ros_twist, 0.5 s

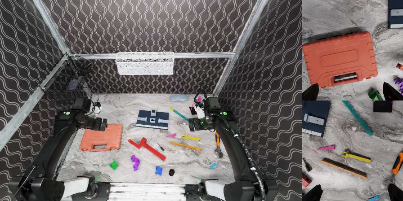R 298 -285 222, 39 6 -92, 14 -99 0, 94. L 294 288 223, 39 -5 -92, -13 -99 0, 94. Camera -82 -44 870, 66 4 -75, 3 -100 -3

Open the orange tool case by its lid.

right_twist: {linear: {x: 0.005, y: 0.093, z: -0.008}, angular: {x: 0.31, y: 0.12, z: 0.07}}
right_gripper: {position: 0.077}
left_twist: {linear: {x: -0.013, y: 0.006, z: -0.025}, angular: {x: 0.12, y: 0.00, z: -0.33}}
left_gripper: {position: 0.083}
